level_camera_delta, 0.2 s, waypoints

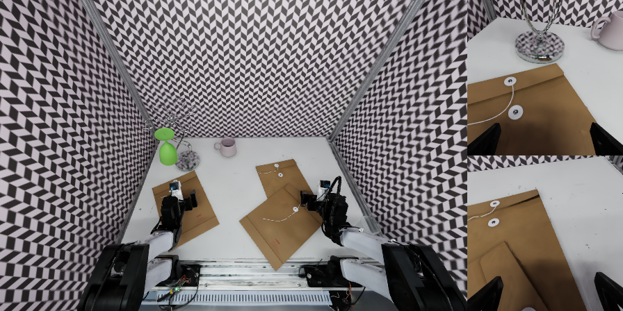R 371 742 359, -1 50 87, 100 5 -2, 94. L -246 735 360, -6 43 90, 99 -8 10, 94. Camera 798, -1 78 63, 100 1 0

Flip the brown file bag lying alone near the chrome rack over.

L489500502494491492500
